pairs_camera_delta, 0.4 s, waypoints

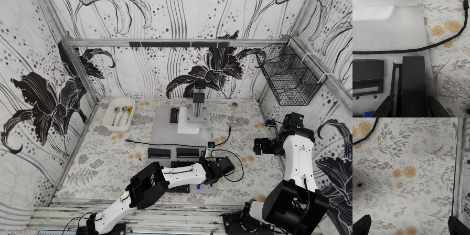R 399 145 781, 3 36 93, 100 3 -4, 91. L 161 212 904, 8 -16 98, 99 8 -7, 45. Camera 869, -2 -65 -76

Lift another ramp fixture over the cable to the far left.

R: position x=+0 y=+0 z=+0 | L: position x=+4 y=+3 z=+4 rotation rx=+0.3 ry=+0.8 rz=-0.7 grip=+1
